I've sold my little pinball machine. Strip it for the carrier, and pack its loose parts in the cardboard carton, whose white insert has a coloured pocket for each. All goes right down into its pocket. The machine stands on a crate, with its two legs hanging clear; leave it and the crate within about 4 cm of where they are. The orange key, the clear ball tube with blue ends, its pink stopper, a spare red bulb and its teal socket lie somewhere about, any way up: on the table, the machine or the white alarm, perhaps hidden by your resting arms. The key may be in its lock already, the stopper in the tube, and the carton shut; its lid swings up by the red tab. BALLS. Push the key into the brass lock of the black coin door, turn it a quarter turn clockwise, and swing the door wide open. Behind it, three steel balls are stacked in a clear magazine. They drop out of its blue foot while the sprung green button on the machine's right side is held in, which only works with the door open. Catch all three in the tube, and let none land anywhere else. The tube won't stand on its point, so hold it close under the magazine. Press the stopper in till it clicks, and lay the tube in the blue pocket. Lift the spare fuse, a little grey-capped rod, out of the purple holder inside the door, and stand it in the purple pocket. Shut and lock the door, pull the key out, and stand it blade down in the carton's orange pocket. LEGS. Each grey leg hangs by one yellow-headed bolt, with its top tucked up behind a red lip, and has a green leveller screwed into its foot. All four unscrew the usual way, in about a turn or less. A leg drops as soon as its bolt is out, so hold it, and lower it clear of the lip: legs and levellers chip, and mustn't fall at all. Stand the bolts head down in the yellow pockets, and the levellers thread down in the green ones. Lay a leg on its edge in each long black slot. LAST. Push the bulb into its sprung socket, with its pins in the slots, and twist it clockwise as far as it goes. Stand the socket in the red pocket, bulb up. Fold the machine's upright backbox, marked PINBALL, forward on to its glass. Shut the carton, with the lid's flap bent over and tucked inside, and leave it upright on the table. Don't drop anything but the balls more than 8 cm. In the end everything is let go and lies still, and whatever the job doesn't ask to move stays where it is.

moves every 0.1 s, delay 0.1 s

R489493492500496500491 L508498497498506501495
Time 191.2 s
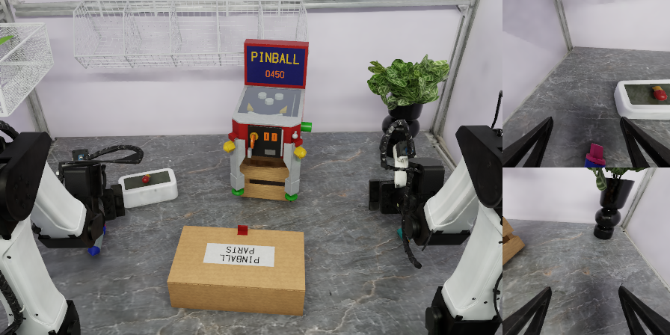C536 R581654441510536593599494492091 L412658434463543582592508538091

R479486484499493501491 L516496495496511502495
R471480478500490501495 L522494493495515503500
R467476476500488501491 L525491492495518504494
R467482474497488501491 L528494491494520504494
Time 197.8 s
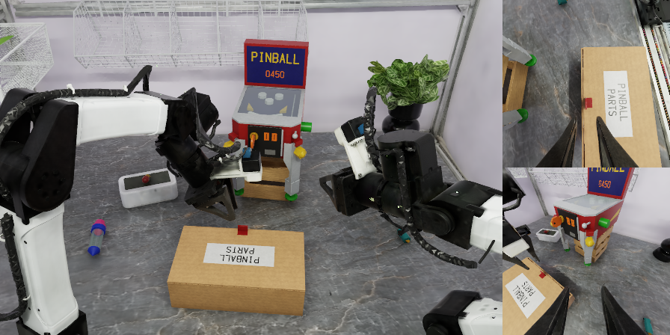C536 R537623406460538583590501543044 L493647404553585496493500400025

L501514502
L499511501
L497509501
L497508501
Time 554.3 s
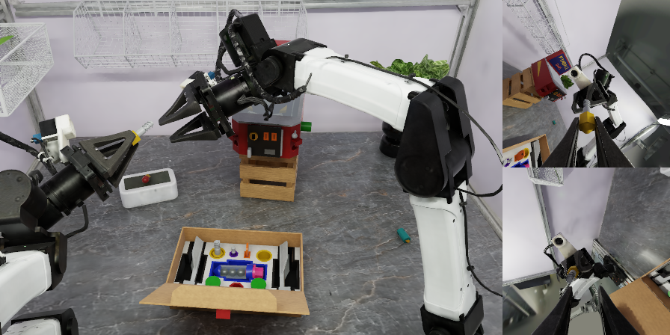C536 R465598403413544476543590510036 L455595397570471565507412453019

R493479496504496508500
R494481496504496508500
R494481495504496507500
R495484495504496507500
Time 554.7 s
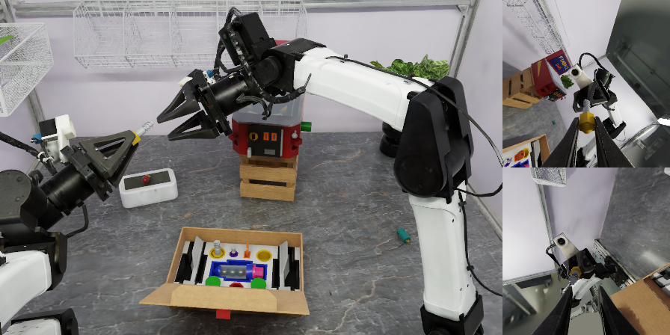C536 R464596403413542476541591511036 L455595397570471565507412453019

R497487497503497505500
R498494499502498503500
R500497500
hold
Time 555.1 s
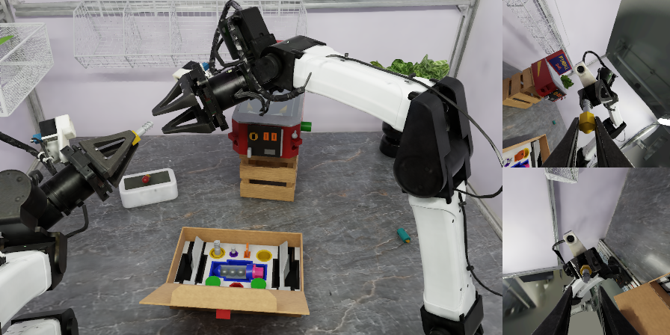C536 R462592402411538474535593514036 L455595397570471565507412453019

R500502501
R500502501
R500502501
R501502501
hold
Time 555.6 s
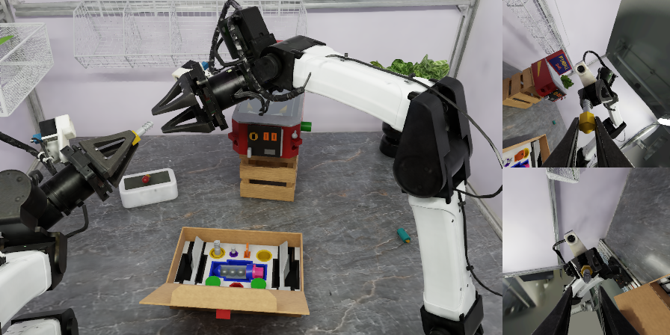C536 R462592402411538474535593515036 L455595397570471565507412453019

hold
R498502502
R496503504
R496503504
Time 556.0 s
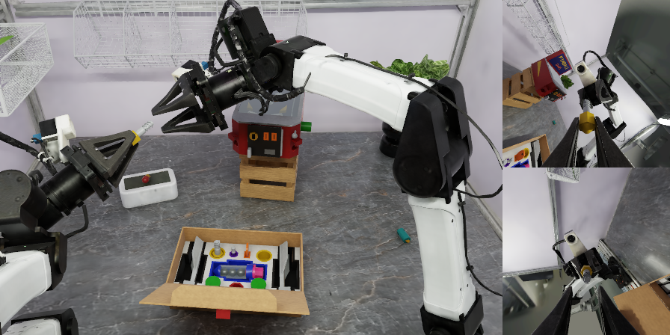C536 R462592402411538474535593515036 L455595397570471565507412453019

R495504503499501500500
R494504502
R495502501
R493504500
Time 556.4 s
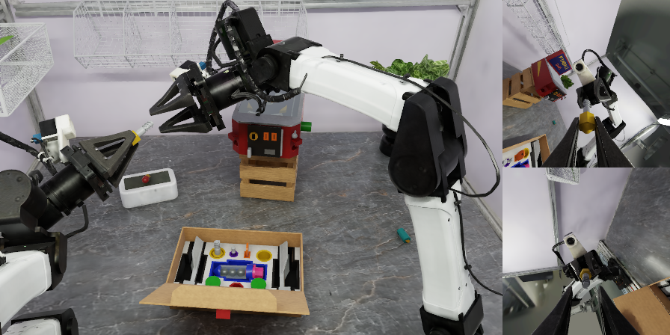C536 R461593403411537474534593515036 L455595397570471565507412453019

R491505499
R492504499
R492504500
R491504501
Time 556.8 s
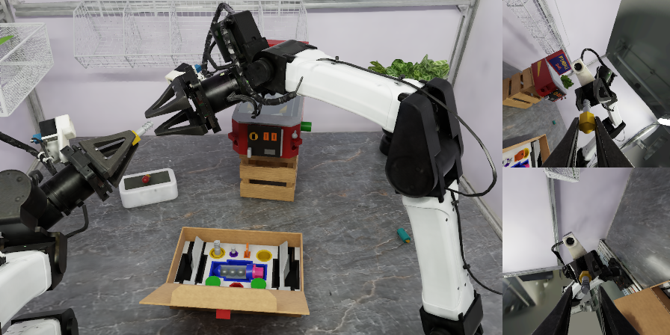C536 R459594402411537472534593515036 L455595397570471565507412453019

R493503502
R494501502
R497500502
R498499502
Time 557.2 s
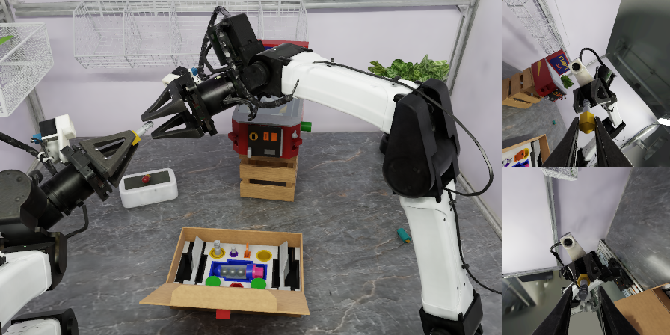C536 R458595402411537472534593515036 L455595397570471565507412453019

R498499502
R498499502
R498499501
hold
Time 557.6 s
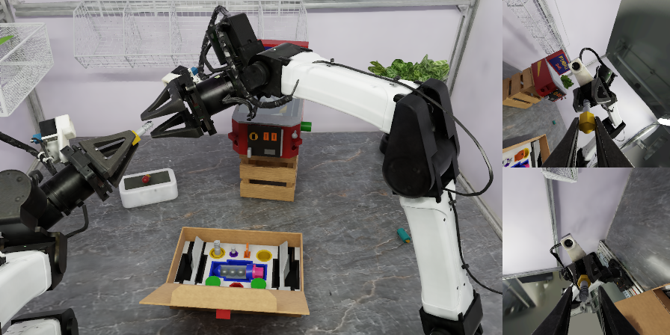C536 R457595402411537473535593514036 L455595397570471565507412453019

hold
hold
hold
R501500500500500501471
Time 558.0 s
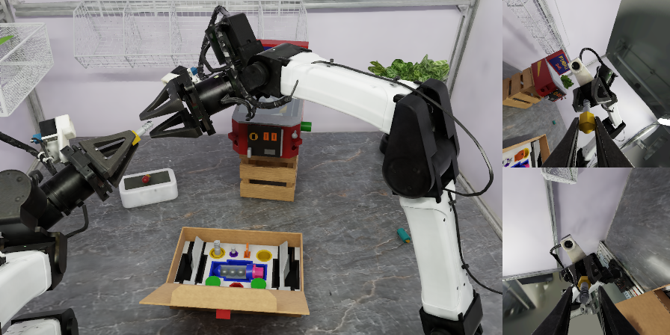C536 R457595403411537474535593514036 L455595397570471565507412453019

R501500500500500501471
R501500500500500500486
hold
hold
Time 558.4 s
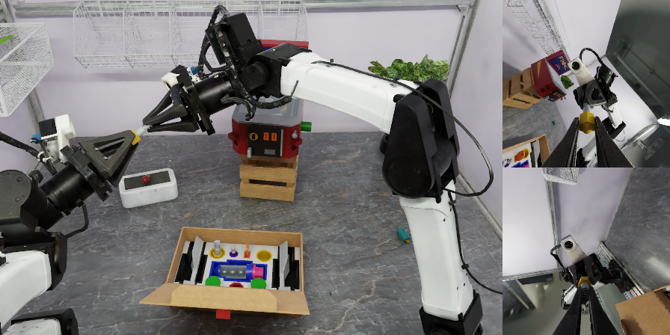C536 R457595403411537474535593514011 L455595397570471565507412453019

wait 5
L500500500500501500514
L500500500500501500514
L500500500500501500511
hold
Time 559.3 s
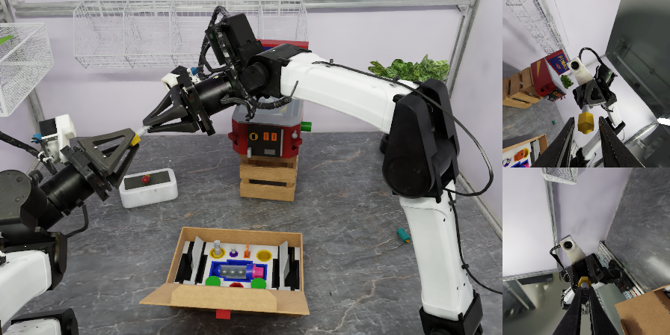C536 R457595403411537474535593514011 L455595397570471565507412453032

hold
hold
L495502497
L491504493
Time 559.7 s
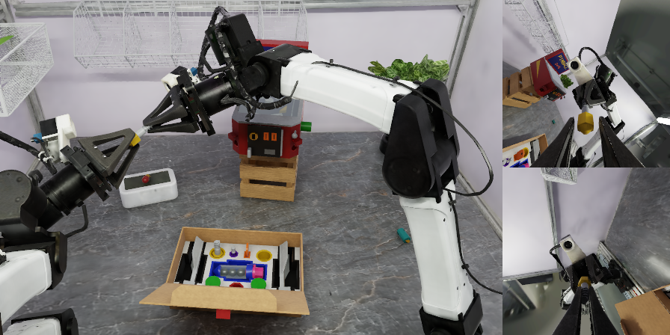C536 R457595403411537474535593514011 L455595397571471564507412453032

L487512486498501505500
L486518480497504510500
R511510500505500495490 L496519482495507517500
R521522501510501490490 L508519485494511522500
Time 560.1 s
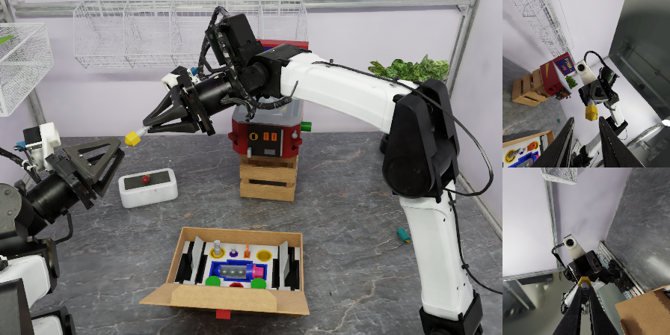C536 R457596403411538474535592515011 L447600394569477568515412456032

R521521501509501490490 L514514490494511517500
R526524501512501487490 L513513494494511519500
R530526502515502485490 L511519499491510520500
R534533498518501482490 L510524502489509523500
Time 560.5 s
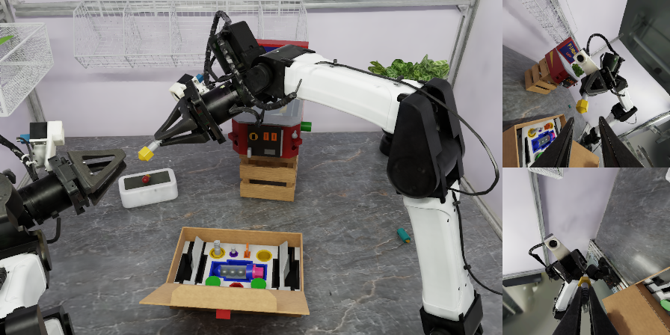C536 R462602402415548477543587522011 L451601391578492562526415455032

R536537496519501480490 L510529500488509525500
R536537498520501480490 L511535497487510528500
R536538499520501479490 L512538494487511531500
R537538501520501479490 L512540491487512535500
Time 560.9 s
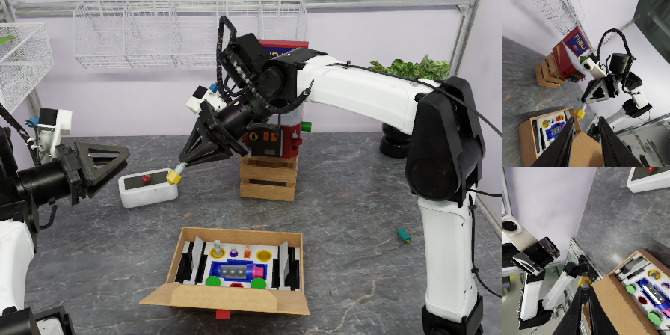C536 R472613401425565486558574535011 L452603394581507559538417458032

R537538501521500479490 L512540487487513538500
R536537500521500479490 L510541484487514540500
R535536499521500479490 L507540482487513539500
R535535500521500479490 L502539481488512536500
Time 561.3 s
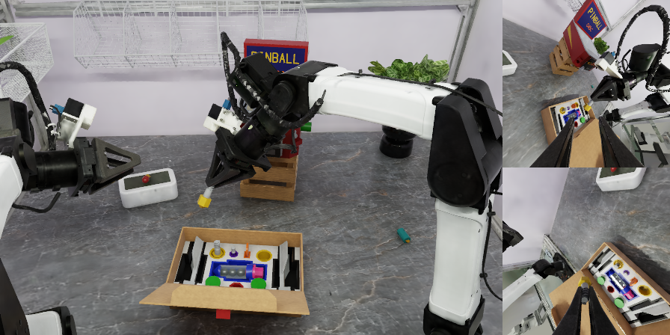C536 R483625400440580499570554547011 L454611397579536550557427462032

R535533503521500480490 L498533483489510532500
R534532506522501480490 L495526488491509530500
R534531507522501481490 L493524492491508529500
R533531507523501481490 L491523494491508529500
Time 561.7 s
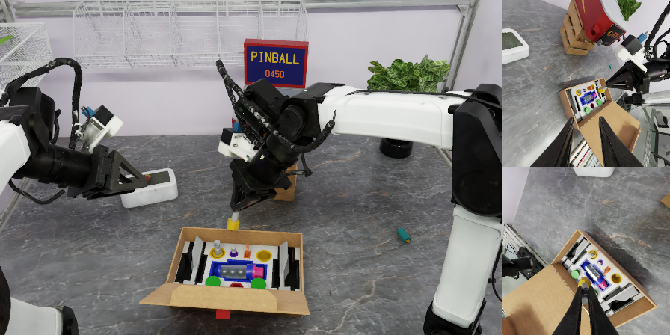C536 R496639398459590514578527556011 L454621394566566536575445462032

R533530507523501481490 L489521495491508529500
R527531508521502486490 L488519496492507527500
R520532509518502491490 L487516495492506524500
R514529510515502495490 L488513494493505521500
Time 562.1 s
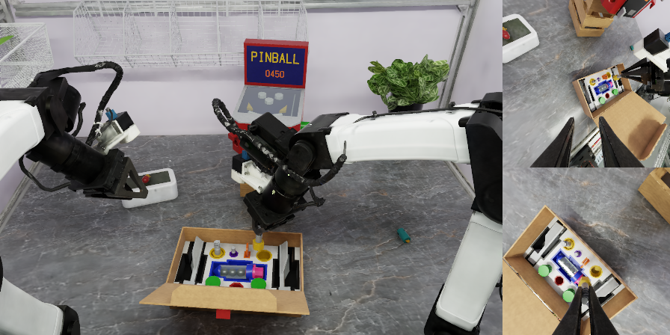C536 R504649397472592527580507560011 L452627395552581527583461460032

R506517511512502498490 L491509493495504516500
R499503511510501501490 L490510494494506518505
R497497509507501501490 L488512495493507521505
R499497506505501500490 L486513498492507524500
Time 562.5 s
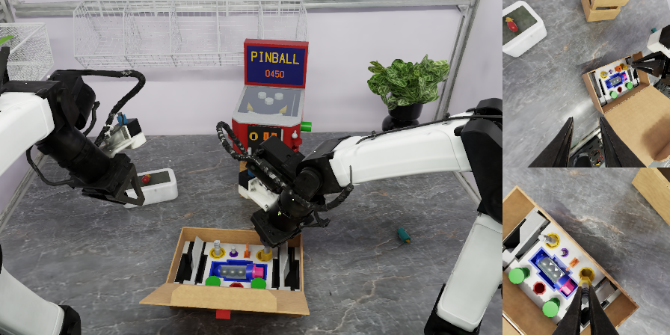C536 R507656398474590534580500560011 L450630396538590522587473458035

R501497504504501499490 L485513496492507523500
R502498503503501498490 L485510495492506521500
R503499502503501498490 L488506493494504515500
R502499501 L490505493494504513500
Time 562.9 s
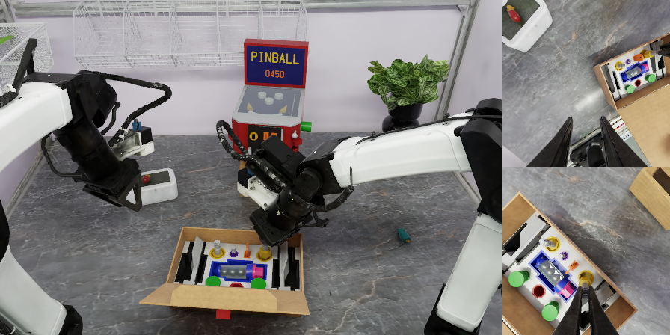C536 R507656399474589537580498560011 L446635398520597515588489454037

L491504492495505513500
L492505494494505514500
L491505494494505514500
L491504494494504512500
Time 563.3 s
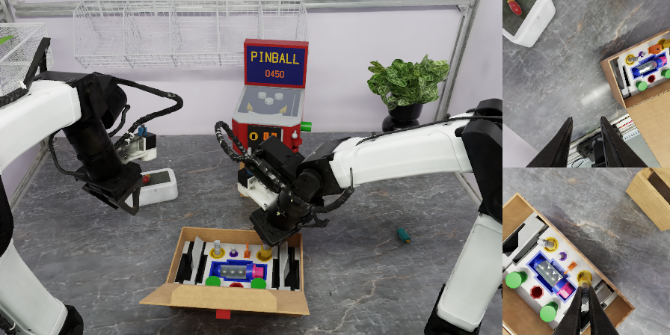C536 R507655399475589539580497559011 L444637398510599512587497452037

L493501493495503509500
L496499493496503506500
L498497492496503504500
L498497492496503503500
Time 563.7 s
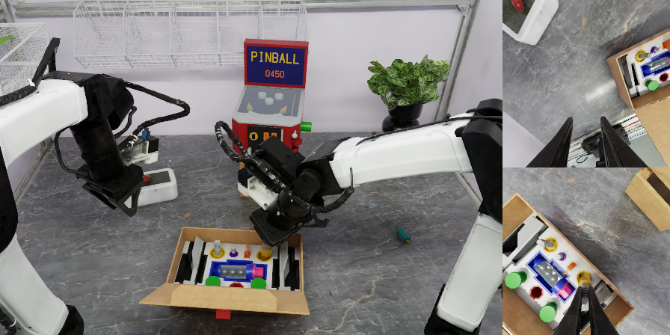C536 R507655399475589539580496559011 L443638399505599511587501451037

L499498491496503503500
L499498491496503503500
L499498492497502502500
L499499495498501502500
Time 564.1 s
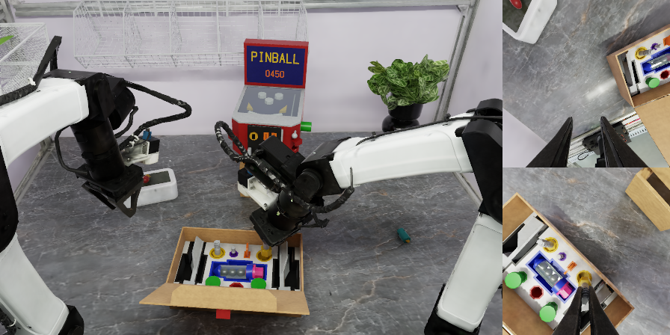C536 R507655399475589539580496559011 L443638398503599510586502450037

L499500497
hold
hold
hold
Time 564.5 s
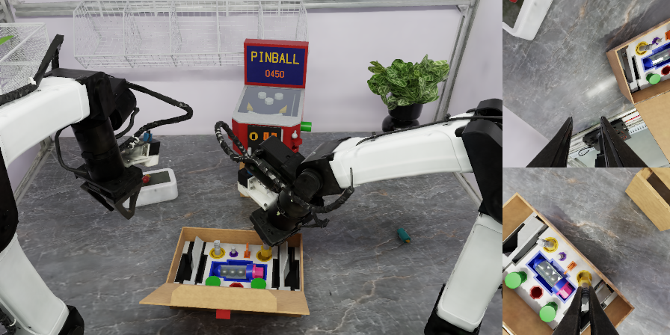C536 R507655399475589539580496559011 L442637396502600508586503449037

hold
R499502500
R497504500498500499490
R497504500
R497504500
R497504500
R497503501
R497503501
R497503501
R497503501
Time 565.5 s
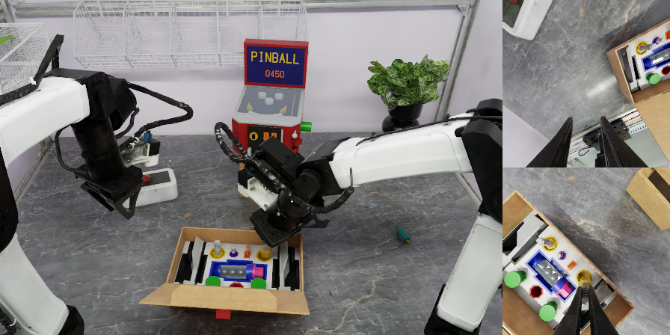C536 R507656399476589538580496560011 L442637396502600508586503449037

R497501501
R497498502
R498497502
R499499501
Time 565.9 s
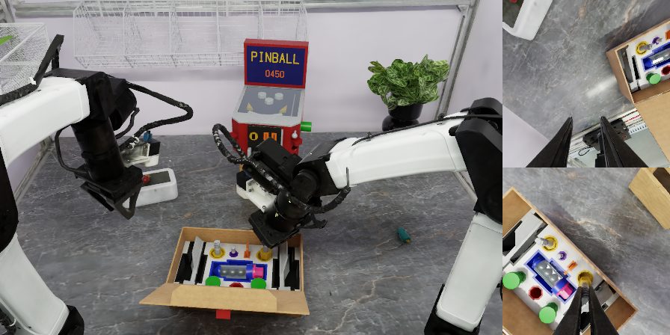C536 R507656399476590537580497559011 L442637396502600508586503449037

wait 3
R500503500
R500505501500500499490
R500507501499500498490
R500507501
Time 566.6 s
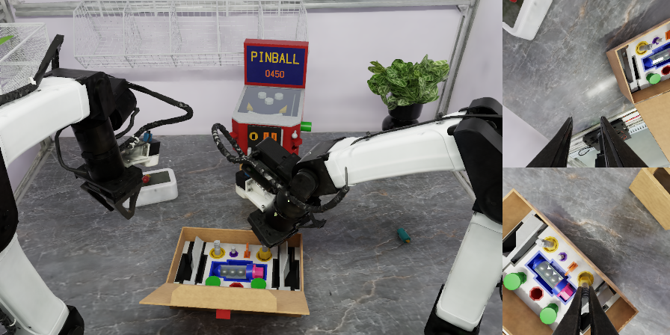C536 R506657399477590537580497559011 L442637396502600508586503449037

R500506503
R502508503499501498490
R501511503
R501513502
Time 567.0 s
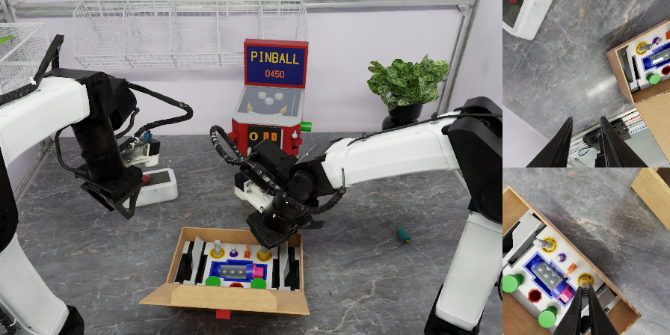C536 R506659400478590536580496559011 L442637396502600508586503449037

R502510501
R502508500500500501490
R502509500
R503510500
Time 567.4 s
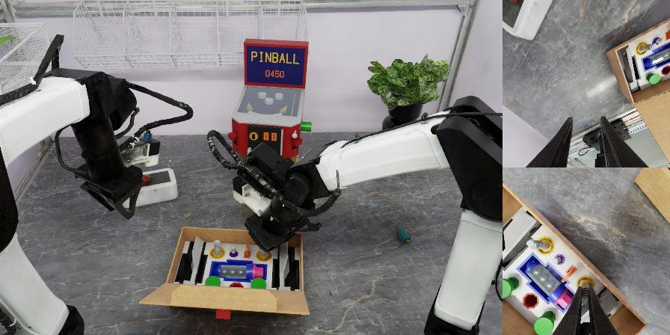C536 R506661400478591536580496559011 L442637396502600508586503449037

R503508501
R503506501
R503506501
R503506500
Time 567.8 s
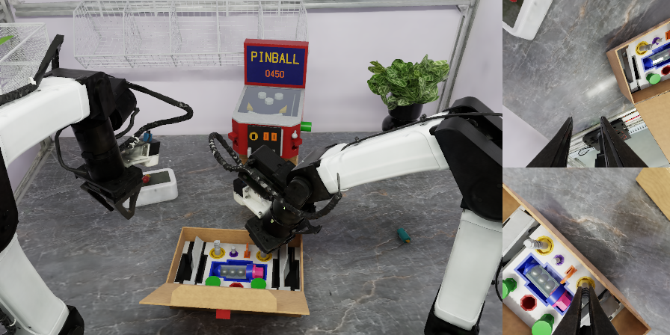C536 R506661400478591536580496559011 L442637396502600508586503449037

R503505501
R503505500
R500500500
hold
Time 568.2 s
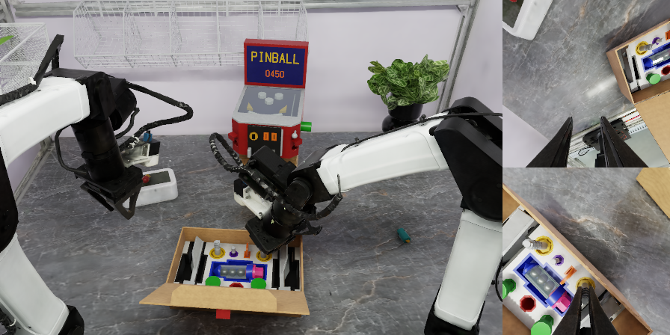C536 R506662400477590536580496559011 L442637396502600508586503449037

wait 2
R500500500500500500514 L498504514502495499500
R500500500500500500509 L497507529504489498500
R500500500500500500507 L496508534505487498500
R500484500 L496508542507484498500
R501469500 L495506545509483498500
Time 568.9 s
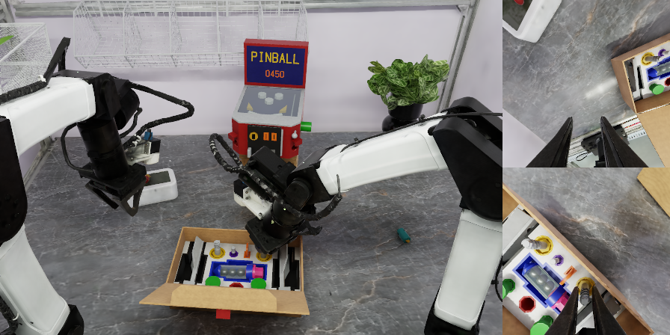C536 R506662400478591536580496559020 L443640402502600508589502455037

R500462500 L495505543509484498500
R514462502501503501504 L494506543509483498500
R531468502500506500500 L494506544509482499500
R540475502499508499500 L493505543509483499500
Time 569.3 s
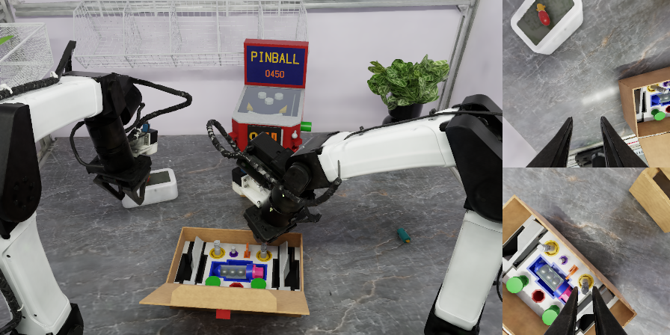C536 R508654401478591536582497558023 L443644415502599514596502471037

R545483503498509499500 L493506543509483499500
R547492500498508498500 L492505541508483499500
R551499499497508498500 L492505542509483499500
R539499498498505498500 L492503534507486500500
